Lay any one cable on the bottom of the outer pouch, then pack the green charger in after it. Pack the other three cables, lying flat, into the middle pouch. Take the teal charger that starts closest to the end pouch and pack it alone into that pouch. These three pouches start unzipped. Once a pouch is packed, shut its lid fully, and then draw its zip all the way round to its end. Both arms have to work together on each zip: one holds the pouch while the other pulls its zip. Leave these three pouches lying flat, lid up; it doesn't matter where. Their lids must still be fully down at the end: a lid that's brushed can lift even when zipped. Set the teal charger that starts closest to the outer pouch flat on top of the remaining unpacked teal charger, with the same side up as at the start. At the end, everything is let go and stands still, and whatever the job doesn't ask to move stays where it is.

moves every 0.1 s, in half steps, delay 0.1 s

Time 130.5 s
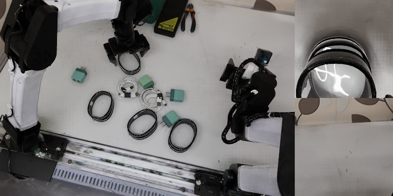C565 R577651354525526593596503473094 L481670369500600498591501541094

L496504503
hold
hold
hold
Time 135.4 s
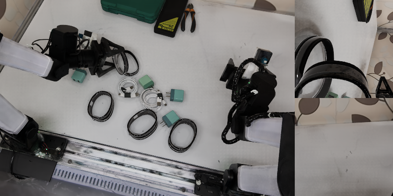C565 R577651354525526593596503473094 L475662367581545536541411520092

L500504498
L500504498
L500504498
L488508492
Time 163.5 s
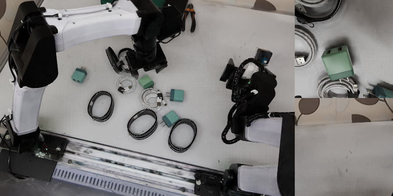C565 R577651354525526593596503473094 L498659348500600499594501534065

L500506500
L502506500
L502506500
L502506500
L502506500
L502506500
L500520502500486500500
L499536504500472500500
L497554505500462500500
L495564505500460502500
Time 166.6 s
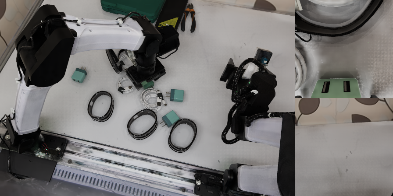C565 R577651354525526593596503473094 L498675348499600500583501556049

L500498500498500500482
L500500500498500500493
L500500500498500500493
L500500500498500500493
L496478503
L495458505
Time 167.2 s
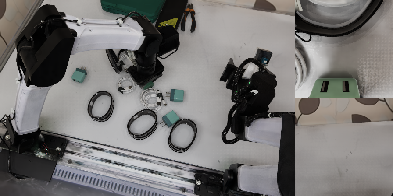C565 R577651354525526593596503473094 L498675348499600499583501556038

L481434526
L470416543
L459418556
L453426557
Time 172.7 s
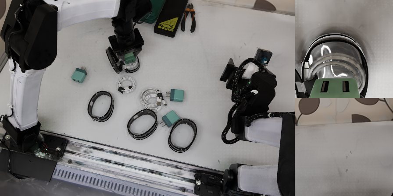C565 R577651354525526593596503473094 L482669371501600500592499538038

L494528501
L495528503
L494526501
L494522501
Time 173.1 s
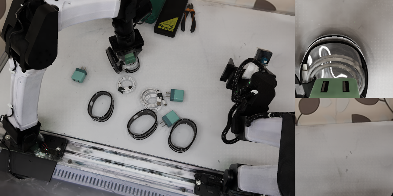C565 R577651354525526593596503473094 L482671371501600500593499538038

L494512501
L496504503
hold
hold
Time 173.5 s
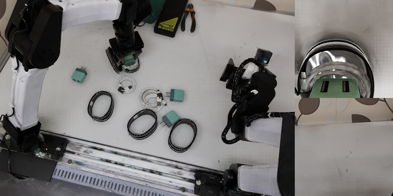C565 R577651354525526593596503473094 L482673372500600499593500538038

hold
hold
L500498498498500500514
L500498498498500500510
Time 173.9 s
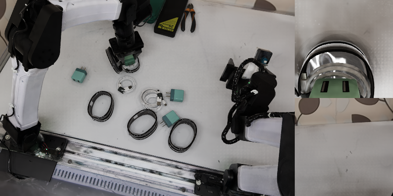C565 R577651354525526593596503473094 L482673372500600499593501538040

L500498498500500500507
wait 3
L500482498
L500466498
L504434501
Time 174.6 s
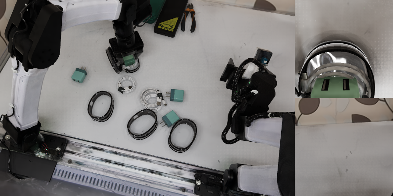C565 R577651354525526593596503473094 L481673371499600499593501538048

L509404506
L502388502503500493482
L488390490502500491482
L455410471501500487461
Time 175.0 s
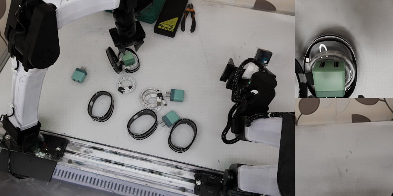C565 R577651354525526593596503473094 L483662373501600500593499538035

L438416466504500481469
L447434470506500480489
L452456475511502473500
L455476479514504468500
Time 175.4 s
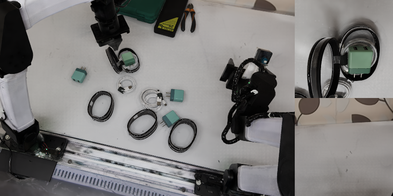C565 R577651354525526593596503473094 L472652368505600501592495540000

L456488476512504469500
L459490488520504461500
L466498495527506452500
L479502496525506456500
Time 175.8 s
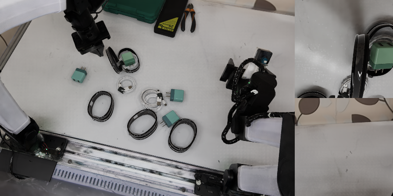C565 R577651354525526593596503473094 L458654361517598503590483541000

L495512507522506467500
L514522519519508475500
L532528524516508480500
L542526526513506485500
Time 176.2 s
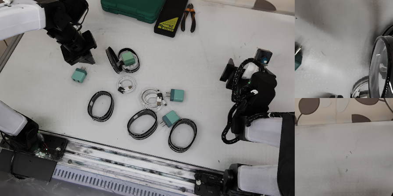C565 R577651354525526593596503473094 L454661359526596507588474539000

L564506540514504487500
L578498543510504490500
L591482544508502490500
L595466552510498488500
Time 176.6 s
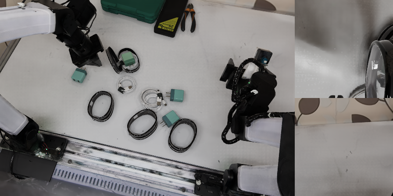C565 R577651354525526593596503473094 L462664362527596507589472536000

L590466551510496490500
L585474544507496492500
L575490535502496498500
L567500529498494502500
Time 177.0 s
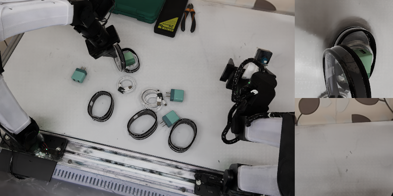C565 R577651354525526593596503473094 L473661368530595510589469534000

L556512523497494507500
L551518520498496509500
L538524515498496509500
L529526512498496509500
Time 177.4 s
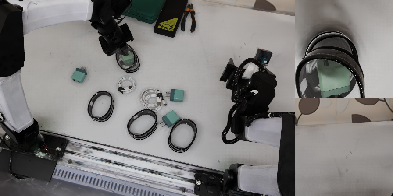C565 R577651354525526593596503473094 L482665372525597508590474535000

L518524508498496509500
L516522507498496509500
L513516505499496506500
L511518502
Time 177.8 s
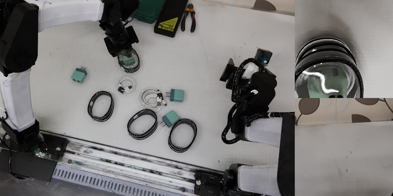C565 R577651354525526593596503473094 L483668373520598506591479536000

L508518500
L508518500
L508508500
L508498500
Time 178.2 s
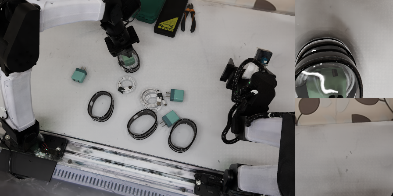C565 R577651354525526593596503473094 L483668373519598506591480537000

L508476500
L508454498
L508456500
L508464498
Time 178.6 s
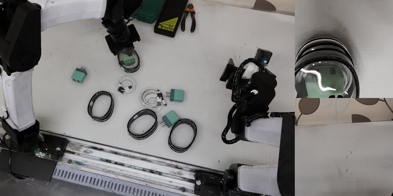C565 R577651354525526593596503473094 L484666374518598506591481537000

L505478495
L505482495
L508480498
L508480500
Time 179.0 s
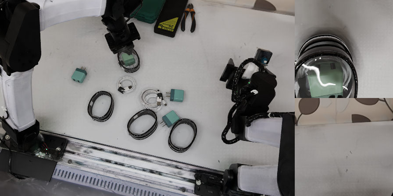C565 R577651354525526593596503473094 L483665373517598505591482538000

L509480502
L507480505503500495500
L505484505
L502486502
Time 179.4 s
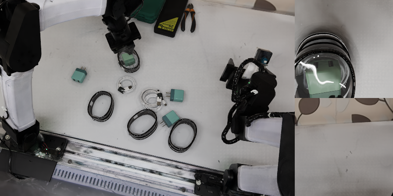C565 R577651354525526593596503473094 L484664373518598505591482538000

L502490500
L502490500
L502494500
hold
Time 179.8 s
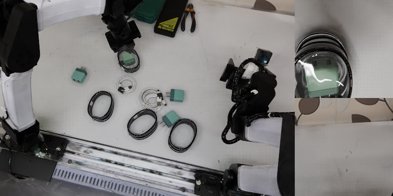C565 R577651354525526593596503473094 L484662373518598507591480537000

hold
hold
R484502483488498502500 L488482501
R468502464476496503500 L476464501
R449504443462494506500 L456460503511504502500
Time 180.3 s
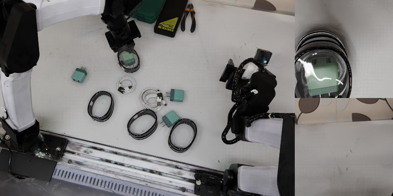C565 R575650352523528593597503475094 L484661373519598506591481538000

R442518430451496508500 L438462507521508504500
R464540444452500506500 L446482507519510504500
R466554436444502506500 L443498510527514511500
R464558426438504505500 L443506520537518513500
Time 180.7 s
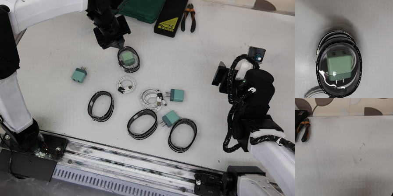C565 R567648345518542589598502479094 L476654372520597513591477534000

R468538437452504504500 L450510517533516511500
R470524433454504506500 L448496527541516512528
R470530425448506505500 L449490537549518510528
R474524436458504503500 L455496530539516510519
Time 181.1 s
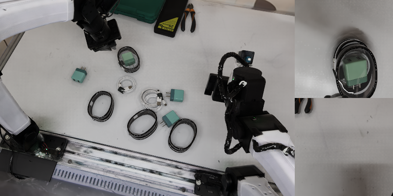C565 R560650338514558580598501482094 L469654371517595524594477524018

R469518431456504503500 L449494531541516512500
R469520423451504502500 L451490537548518512500
R474514436461504500500 L457496529539516512500
R473514432459504500500 L454490532543516511500
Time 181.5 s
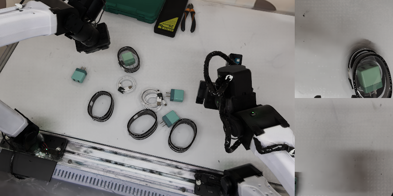C565 R551651330508574567599501486094 L459654371516590540597478512027

R471518422453506500500 L453484538551518512500
R478512435461504498500 L457492529541514510500
R475508432459504500500 L454484532545516511500
R471512422453504502500 L455478538551518512500
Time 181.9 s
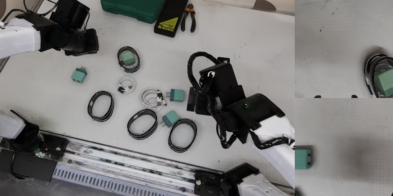C565 R545652322507584553599500487094 L453653373517582554598479501027

R474510434459502500500 L461484531543516511500
R466508427457502501500 L457480529546516513500
R465508420453502502500 L456472536551520512500
R471506430462502502500 L461480529543516509500
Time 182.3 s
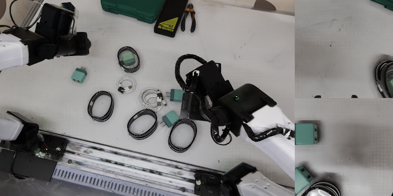C565 R538653314504593537599499489094 L445652374518572567598484491027

R473504432460502502500 L467476527543518509500
R477504431461502500500 L476470530542520507500
R472502432461500500500 L472476524542520507500
R485500446469502498500 L482478520534516507500
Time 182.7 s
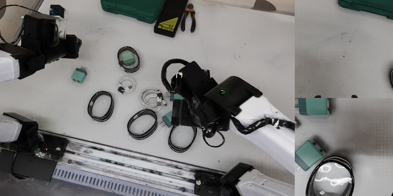C565 R532653307502597524600501491094 L438651375519563575598489484027

R492500451471502498500 L500476520532516506500
R494498454475502497500 L510476518529514504500
R491498455475500497500 L506482517529512504500
R493498458477500497500 L503484514526510505500
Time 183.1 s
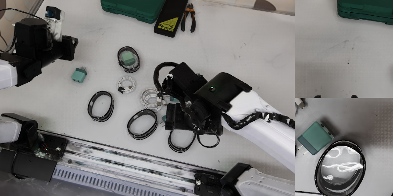C565 R528653302499599513600502491094 L437650376523555581597493477027

R497498464479502496500 L501482514525508503500
R499498465481500496500 L503482514523508503500
R499496465481500496500 L502484512523506503500
R499496465483500495500 L502486512521506504500
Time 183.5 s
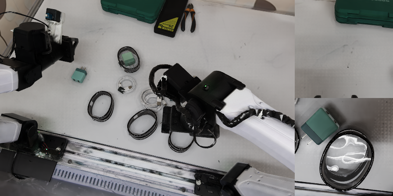C565 R526654299498600506600502492094 L437650376525549583596496474027

R502496469485500495500 L501486512519506502500
R505496474487500495500 L501488512515504501500
R510496478489502494500 L500490510513502501500
R510496481490502492500 L502496508511502502500
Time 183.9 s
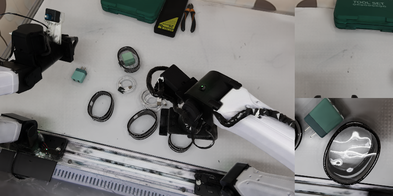C565 R525654298497600503600503492094 L437648377526545585596498472027

R512496481490502492500 L501498506509502502500
R513496483490500492500 L501498506506502501500
R511498485492500493500 L501494506
R510498488495500495500 L501492504
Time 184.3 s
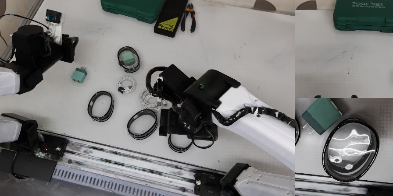C565 R525653296499600501600501491094 L437649378526543586596499471027

R507500492
R504500497
L498504498
L498504498
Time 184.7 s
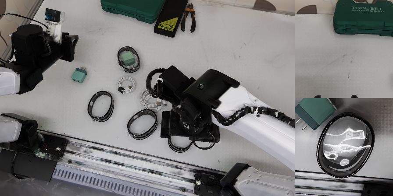C565 R526653295501600499600499491094 L437648378527542587596499471027

hold
hold
hold
R499512506500514502500
R501524512500528502500
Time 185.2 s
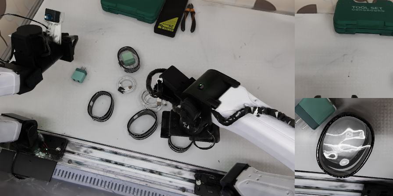C565 R526653295501600499600499491094 L437648378527542587596499471027

R501536516500538502500
R504546518500546500500
R506550517500548500500
R504550520502550502500
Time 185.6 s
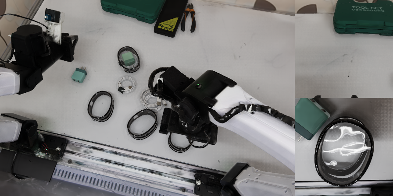C565 R526657297501600499597499475094 L437648378527542587596499471027

R504550518502542502500
R503546514502532502500
R502542512502524502500
R502536510502518502500
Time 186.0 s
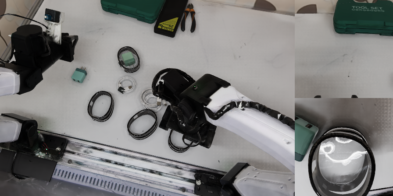C565 R527664299501600499590499457094 L437648378527542587596499471027

R502530508502514500500
R503528505500510500500
R505528503500506500500
R506530501
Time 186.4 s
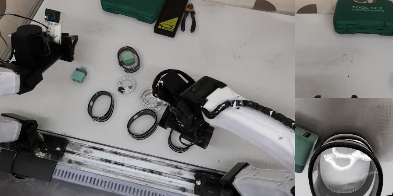C565 R526666300500600500588500453094 L437648378527542587596499471027

R508528498
R506522499
R506518499
R506514499
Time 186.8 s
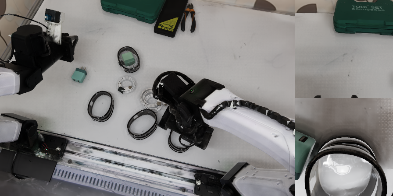C565 R526668300500600500588500453094 L437648378527542587596499471027

R507514496
R509514496
R509514496
R507510496
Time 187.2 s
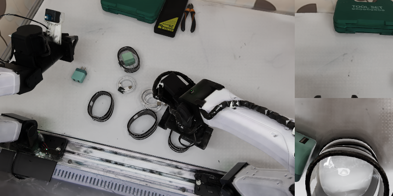C565 R526669300500600500588500452094 L437648378527542587596499471027

R504506499
hold
hold
hold
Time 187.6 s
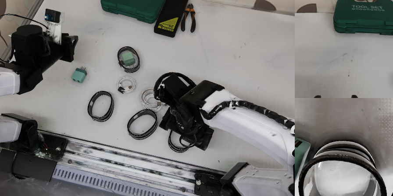C565 R527670300500600499587500452094 L437648378527542587596499471027

hold
R500500498500502500471
R500500498500502500471
R500500498500502500485
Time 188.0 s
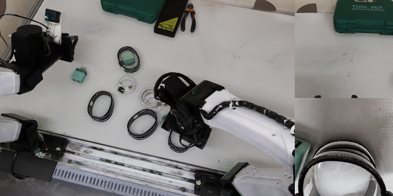C565 R527670300500600499587500451076 L437648378527542587596499471027

R500500500500500500494
R500500500500500500494
R500498500500500500494
R506496501500494500504
R511494504500486500500
R522494508500472500500
R533494509502456500500
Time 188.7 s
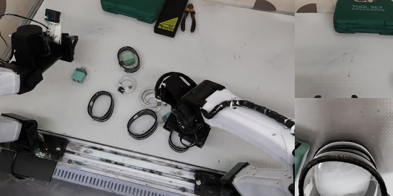C565 R528670300500600499588500452072 L437648378527542587596499471027

R539496508502446498500
R538496506500438498500
R539496508500436498500
R540496508500434498500
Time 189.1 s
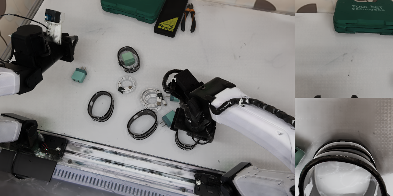C565 R533670303499600499597500474072 L437648378527542587596499471027

R540496506502434498500
R540496504502432498500
R540496506502432498500
R540496508500432498500
